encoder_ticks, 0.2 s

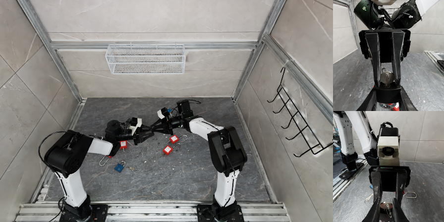R joints 21 110 72 -2 -79 -37, 339 1 211, -22 97 -12, 98 21 -4, 16. L joints -22 109 43 66 60 -1, 335 14 180, 15 -99 -1, -99 -15 2, 32. Camera -120 -65 880, 65 0 -76, 0 -100 0
2286,3295,2869,2025,1151,1626,16,1801,3285,2535,2799,2732,2039,32

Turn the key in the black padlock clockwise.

2288,3289,2869,2012,1152,1621,0,1801,3280,2534,2799,2740,2038,0
